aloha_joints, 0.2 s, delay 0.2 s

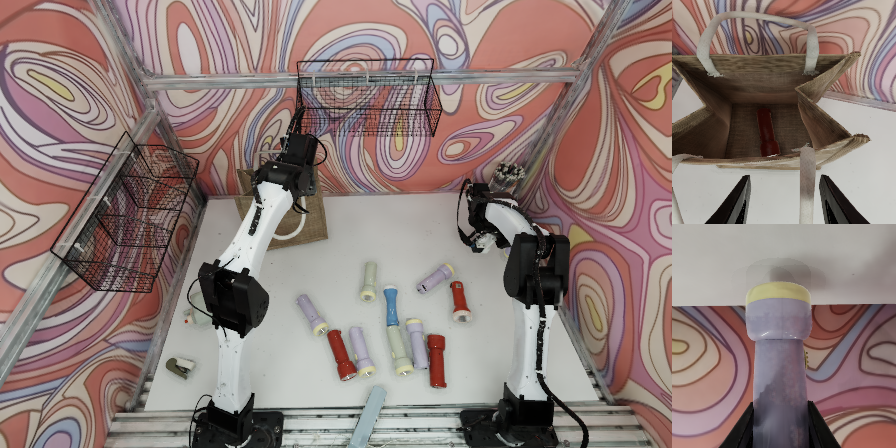R joints -3 136 113 -62 57 -95, 467 -469 104, 1 -85 -53, 100 0 2, 36. L joints -19 124 134 -60 -23 -23, 536 190 270, 68 18 -71, 23 -97 -2, 52. Camera -94 65 882, 63 1 -78, -1 -100 -2
[-0.331, 2.156, 2.333, -1.053, -0.401, -0.409, 0.54, -0.046, 2.374, 1.970, -1.078, 1.002, -1.651, 0.37]

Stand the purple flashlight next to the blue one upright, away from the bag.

[-0.331, 2.156, 2.333, -1.053, -0.401, -0.409, 0.54, -0.045, 2.394, 1.943, -1.048, 0.976, -1.645, 0.00]
